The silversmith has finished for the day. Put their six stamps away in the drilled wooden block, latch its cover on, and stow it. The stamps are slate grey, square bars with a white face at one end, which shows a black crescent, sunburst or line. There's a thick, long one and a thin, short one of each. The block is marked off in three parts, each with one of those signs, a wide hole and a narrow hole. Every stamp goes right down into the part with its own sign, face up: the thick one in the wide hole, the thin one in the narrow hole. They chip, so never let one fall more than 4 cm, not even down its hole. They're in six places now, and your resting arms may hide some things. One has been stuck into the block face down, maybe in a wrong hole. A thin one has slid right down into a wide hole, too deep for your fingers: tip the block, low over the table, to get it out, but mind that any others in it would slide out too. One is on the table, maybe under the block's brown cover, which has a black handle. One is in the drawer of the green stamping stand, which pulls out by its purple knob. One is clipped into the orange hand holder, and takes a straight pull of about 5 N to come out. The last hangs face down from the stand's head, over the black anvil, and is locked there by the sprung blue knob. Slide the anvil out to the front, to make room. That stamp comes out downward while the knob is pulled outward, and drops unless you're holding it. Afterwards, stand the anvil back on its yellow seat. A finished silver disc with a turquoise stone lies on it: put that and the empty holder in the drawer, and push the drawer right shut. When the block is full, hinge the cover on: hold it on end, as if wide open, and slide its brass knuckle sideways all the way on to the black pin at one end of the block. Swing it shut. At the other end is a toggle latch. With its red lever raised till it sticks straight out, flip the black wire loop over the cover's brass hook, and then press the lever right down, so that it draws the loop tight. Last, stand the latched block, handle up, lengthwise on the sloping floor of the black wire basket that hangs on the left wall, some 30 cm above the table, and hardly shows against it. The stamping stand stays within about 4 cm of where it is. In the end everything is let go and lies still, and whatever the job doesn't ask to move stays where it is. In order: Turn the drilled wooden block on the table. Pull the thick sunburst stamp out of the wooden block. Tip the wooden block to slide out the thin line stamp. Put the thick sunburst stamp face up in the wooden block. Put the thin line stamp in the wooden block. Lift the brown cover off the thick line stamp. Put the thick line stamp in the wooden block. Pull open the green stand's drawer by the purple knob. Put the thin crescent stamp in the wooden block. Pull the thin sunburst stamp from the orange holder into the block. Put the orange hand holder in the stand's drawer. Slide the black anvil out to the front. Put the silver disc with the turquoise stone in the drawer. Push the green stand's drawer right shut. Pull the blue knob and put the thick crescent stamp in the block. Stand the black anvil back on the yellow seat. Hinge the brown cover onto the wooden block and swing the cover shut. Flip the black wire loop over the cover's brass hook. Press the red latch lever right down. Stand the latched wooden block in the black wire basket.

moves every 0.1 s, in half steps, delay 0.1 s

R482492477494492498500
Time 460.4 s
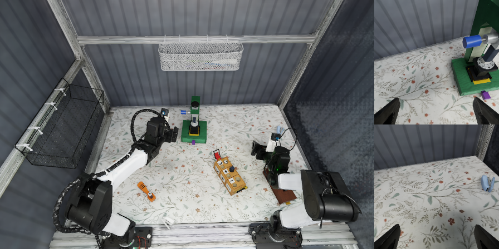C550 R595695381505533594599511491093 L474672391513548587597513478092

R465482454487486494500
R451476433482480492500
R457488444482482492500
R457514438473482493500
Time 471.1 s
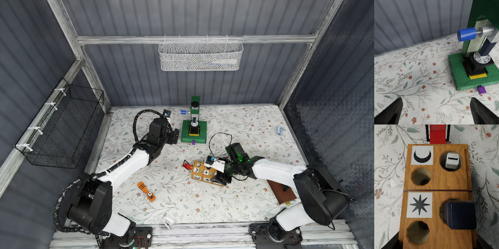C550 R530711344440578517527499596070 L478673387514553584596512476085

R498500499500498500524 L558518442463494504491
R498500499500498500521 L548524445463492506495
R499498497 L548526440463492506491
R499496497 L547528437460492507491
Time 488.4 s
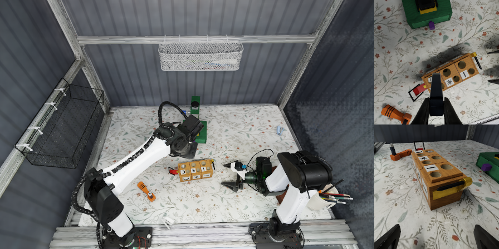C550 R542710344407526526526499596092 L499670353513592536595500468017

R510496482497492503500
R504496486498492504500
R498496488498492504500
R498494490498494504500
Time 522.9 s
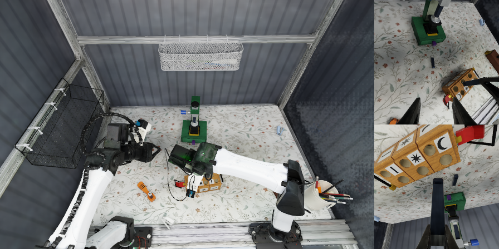C550 R512677339503588546405489528017 L468658349553567551584465459039

R527534499502502479490
R524534500502500481490
R520530500501500483490
R522524501501500483490
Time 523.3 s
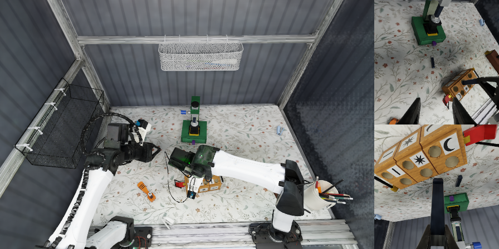C550 R513680339506588548404492528017 L468658349553567551584465459039

R522518501500500485490
R522516499500500485490
R523516497498500484490
R525514498499500482490
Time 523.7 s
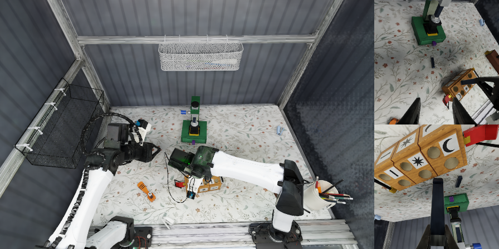C550 R513681339506587548404491528017 L468658349553567551584465459039

R523512497498500484490
R519510495499500487490
R515504496500500491490
R508500497
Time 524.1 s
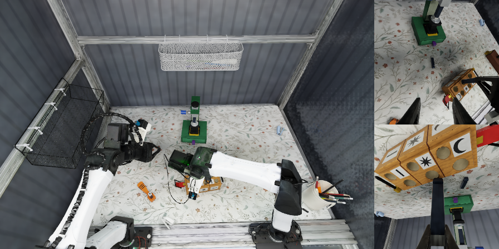C550 R515682339511587548404497528017 L468658349553567551584465459039

hold
hold
hold
hold
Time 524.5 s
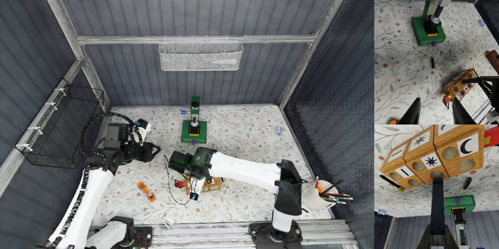C550 R516683339513587548404499528017 L468658349554567551584465459039

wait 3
R500506500498500499490
R502512496
R502512496497500497490
R502510496
R501506498
hold
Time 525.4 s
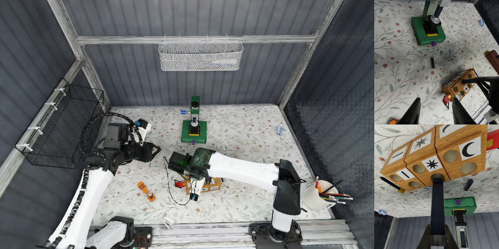C550 R516684339515587548404501528017 L468658349554567551584465459039

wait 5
R498504499
R496508500
R493512501498498499490
R493516501497498497490
R493516501
R496514500
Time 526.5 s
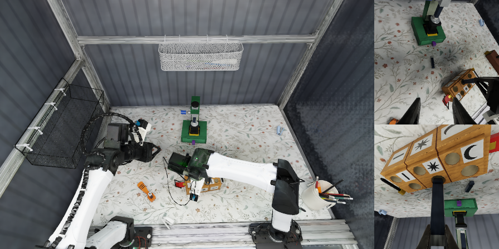C550 R516685339516587547404503528017 L468658349554567551584465459039

R497508501
R497506501
R497504501
R497504501
R497504501
R497504501
hold
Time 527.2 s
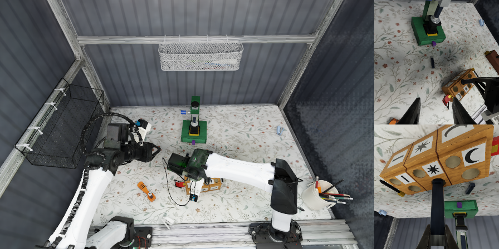C550 R516686339517587547404503528017 L468658349554567551584465459039

hold
hold
hold
hold
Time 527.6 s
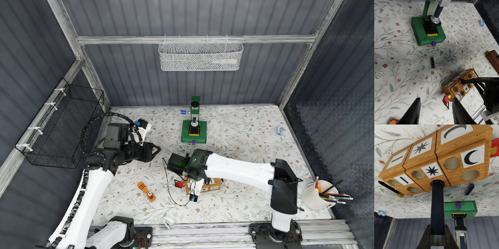C550 R516687339516587546404503527017 L468658349554567551584465459039

hold
R500522500
R503544499503502503490
R503560499504502506490
R503560499505502509490
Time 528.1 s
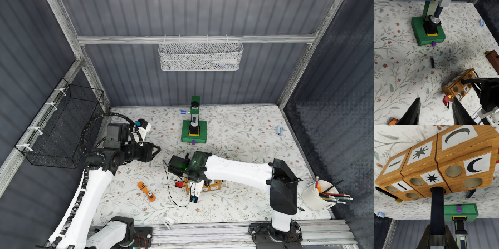C550 R516692338516587547404503527017 L468658349554567551584465459039

R500544500503502508490
R499530502504502506490
R499510502504502506490
hold
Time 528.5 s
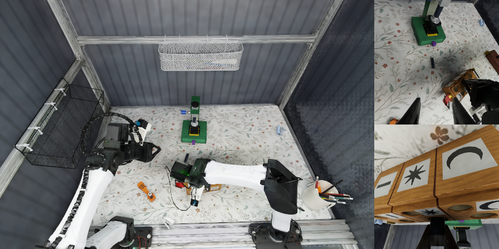C550 R517700338515587547404502527017 L468658349554567551584465459039

R497498501503502503517 L517524507499500506500
R497498501501502503517 L533550514497498512500
R497498501501502503513 L540568517497498518500
R499498502 L540580524495492522500
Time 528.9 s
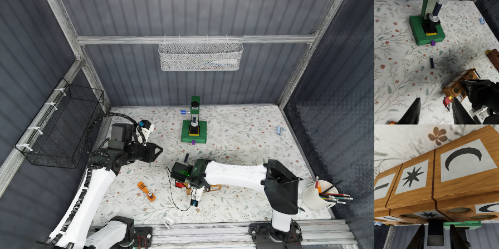C550 R517701338514587548404501527032 L470660350553568551584466458039

L533576530499488523500
L530570532501486522500
R504470502501502503500 L529570534503486523500
R507444503501504503500 L529570534503484523500
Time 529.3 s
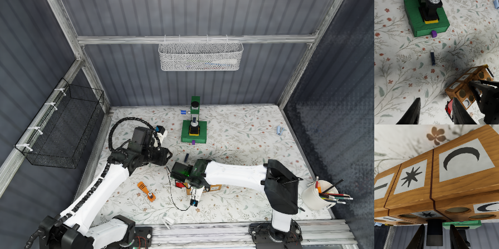C550 R516701338514587548404500528032 L479674352546576546587473458039

R508424506 L530568532504486521500
R512420507502512512500 L530570532503486523496
R525432509499522517500 L530572532503486523500
R534450506497526518500 L530570531503486523500
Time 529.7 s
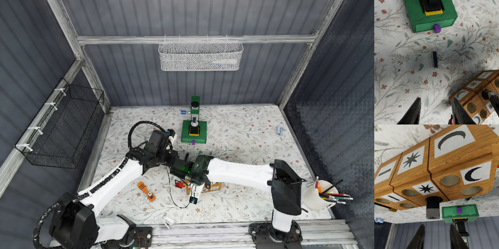C550 R517693339512587548405496530032 L486686356537581546590481461037

R534458506495530522500 L531570529503486523500
R530460506495530526500 L532568531505486524500
R528462506495528526500 L530558531506488522500
R531464505495530526500 L527554538507490518500
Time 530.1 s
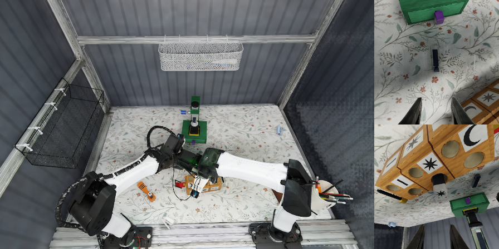C550 R521688341511588546410489542032 L491697358527586544592490463036

R532468501495530526500 L527552544510490513500
R530474500494528524500 L521548542509490510500
R534470502494532528500 L513530530508494508500
R535464504493536532500 L508504521509496504500
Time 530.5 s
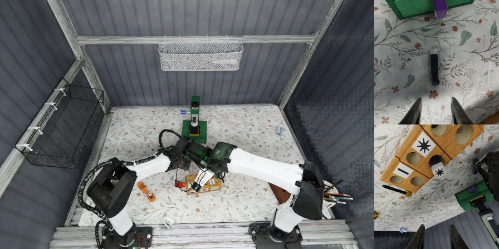C550 R526682342505589545421476557032 L496710362519588544594497466036

R528472501494528524500 L506488516510496502500
R523472501494526524500 L503488512507496503500
R520476500494526524500 L501490507507496505500
R521474502496526524500 L499494506505496504500
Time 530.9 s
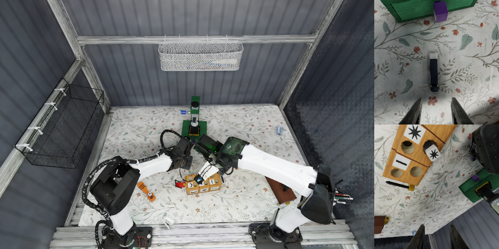C550 R530677344501590543434469568032 L497710364519587546594497467036

R517478501497520518500 L497498501502498505500
R513480499497516516500
R510486498495514515500
R511484500497514516500 L497504497
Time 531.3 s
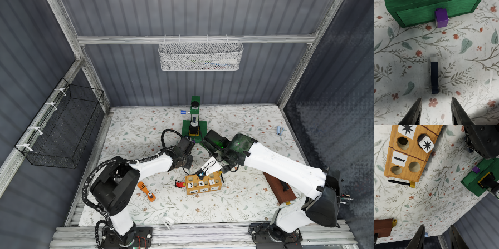C550 R533675344499591542444465575032 L497709365517586548595499468036

R513480501497514516500 L497504497
R513482501497514516500 L497504497
R511482500497514516500 L499504497
R507486499497510512500
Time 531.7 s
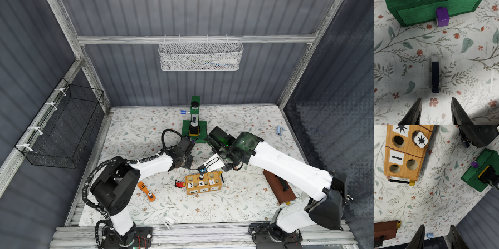C550 R536672345496591542452462579032 L497709365516586548595500468036

R503490497498506510500
R499492497498504506500
R499494497499502506500
R498492499
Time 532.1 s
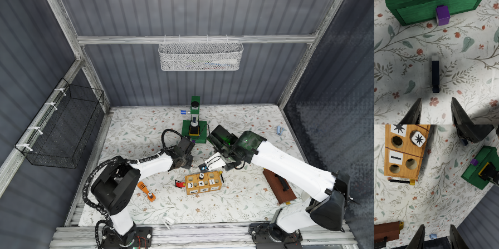C550 R536672345495591541455461581032 L497710364516587547595500468036

R498492499
R498494499
R497496501
R497496501
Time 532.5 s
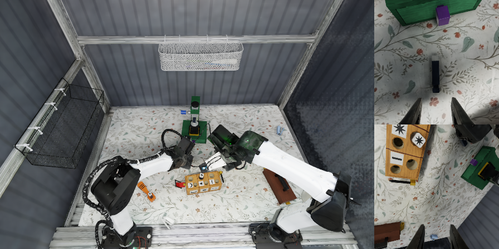C550 R536671345494591541456461581032 L497710364516587547595500468036

hold
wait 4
L502514510501498498500
L501526518501496498500
L500532524501494498500
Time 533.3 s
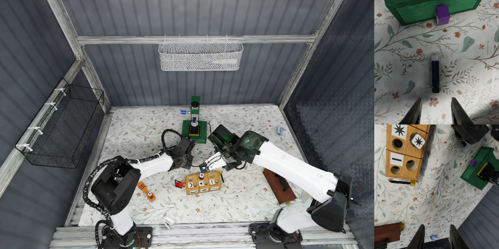C550 R536671345493591541456460581032 L497711365516587547595500468036

L502526525503494497500
L503512523504494495500
L502506525506494496500
L501506522504494495500
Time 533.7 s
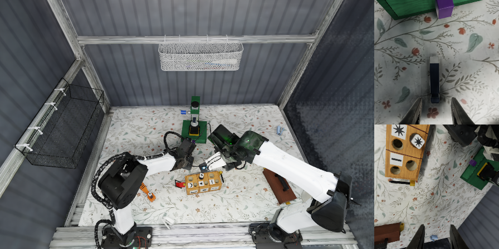C550 R536671345493591541456460581032 L497716366515588546595501468036

L500508524503496497500
L501508522503496497500
L501508522503496497500
L502506520505496498500
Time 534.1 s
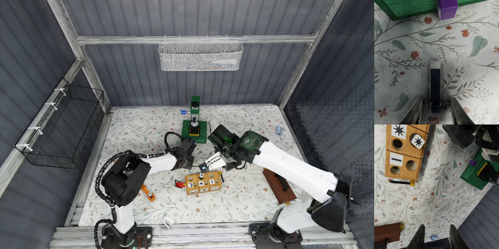C550 R536671345493591541456460581032 L498718368514588546595501469036

L501502518503498497500
L498500514
L496500509
L494500508
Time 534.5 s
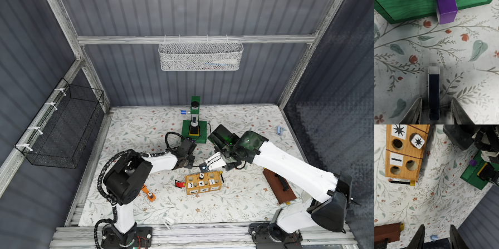C550 R536671345493591541457460581032 L499719369515587547595500469036

L497500507503498499491
L497500507503498499491
L498500504503498499482
L497500501500498500483
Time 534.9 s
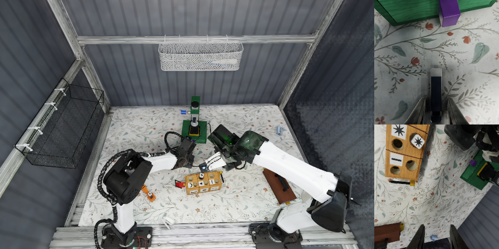C550 R536671345493591541457460581032 L498719370515587548595500470027

L497500501500498500486
L496502498500500500490
L496502498500500500495
L496502498500500500495
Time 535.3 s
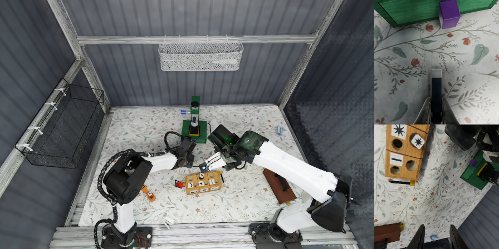C550 R536671345493591541457460581032 L498718370515586548595500470012

L499502497500500500495
L500502496
L500502496
L499502497
L497502497
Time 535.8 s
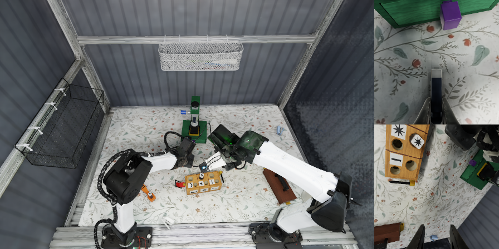C550 R536671345493591541457460581032 L498718370516586549596499470012

L498502495
L498502495
L498502495
L497502497
